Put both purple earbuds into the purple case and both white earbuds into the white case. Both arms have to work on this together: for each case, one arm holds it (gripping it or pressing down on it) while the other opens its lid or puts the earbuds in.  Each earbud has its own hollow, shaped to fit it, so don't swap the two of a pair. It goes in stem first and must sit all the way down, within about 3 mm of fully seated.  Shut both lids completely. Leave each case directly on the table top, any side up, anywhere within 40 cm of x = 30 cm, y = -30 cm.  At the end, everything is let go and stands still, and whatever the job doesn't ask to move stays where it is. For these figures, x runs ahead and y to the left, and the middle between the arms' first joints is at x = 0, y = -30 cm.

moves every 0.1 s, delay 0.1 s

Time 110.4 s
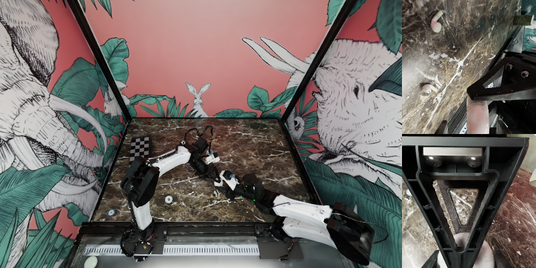C550 R520694336421541546551501586049 L520692335566565463556424467047

R499496501 L502496494497500497500
R500498501 L501497493497500498500
L500497493497500498500
L500497493497500498500
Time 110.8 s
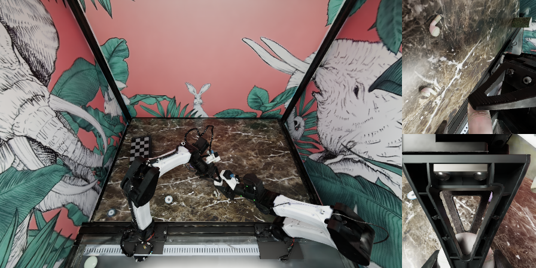C550 R520693336421539546551501586049 L521692335567564463556423468047

L500496494497501498500
L500494496
L500494497
L499496498
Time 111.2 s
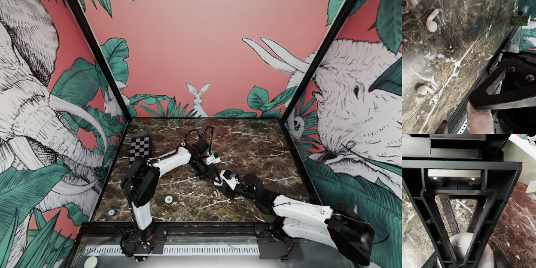C550 R520693336421539547551501586049 L521692334568562461555422470047

L499497499
hold
hold
hold
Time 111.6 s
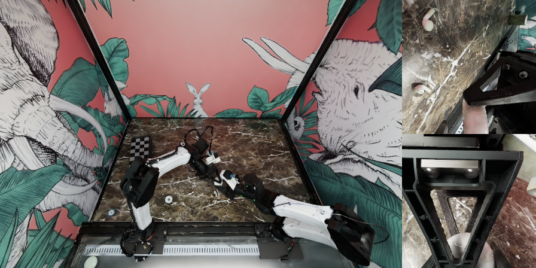C550 R520693336421540546551501586049 L521691333568562461554421470047

hold
hold
hold
hold
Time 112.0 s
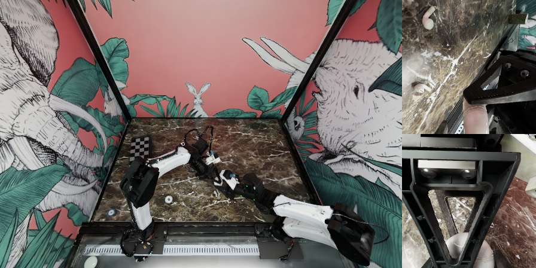C550 R520693336421540546551501586049 L521691333568562461554421470047

hold
L500502504500499499500
L499505506500499498500
L498507506
L497508506
L495511506
L494513505
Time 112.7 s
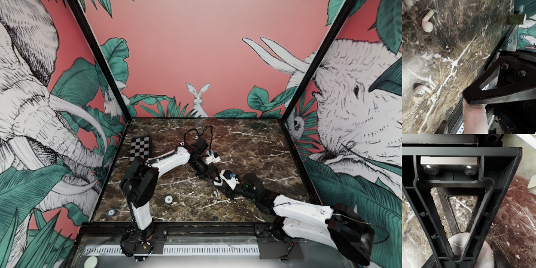C550 R520693336421540546551501586049 L520691334569561461552421468047

L494514504
L495513504
L495512503
L495512503
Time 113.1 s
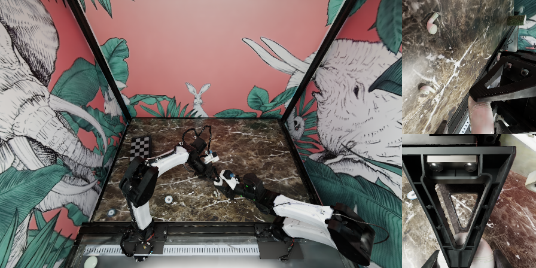C550 R520693336421540546551501586049 L519691335570561462552421467047

L494512502497499501500
L494511502496499501500
L493511502496499502500
L493511501496500502500
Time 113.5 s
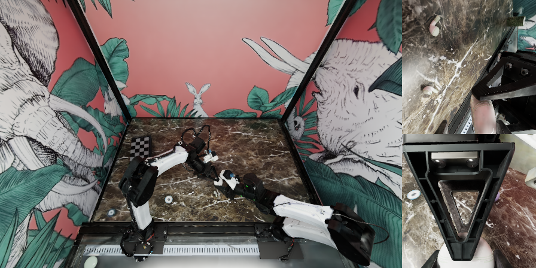C550 R520693336421540546551501586049 L518691336570561463551421467047

L493511502496500502500
L493511502496500502500
L492512504496499502500
L491512505497499502500
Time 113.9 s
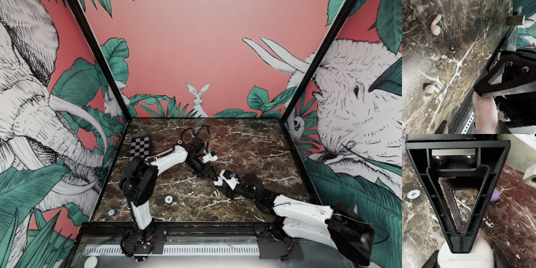C550 R520693336421540546551501586049 L517692336570560462550420467047

L492513505497499502500
L492514504497499503500
L493514503497499503500
L493513503497499503500
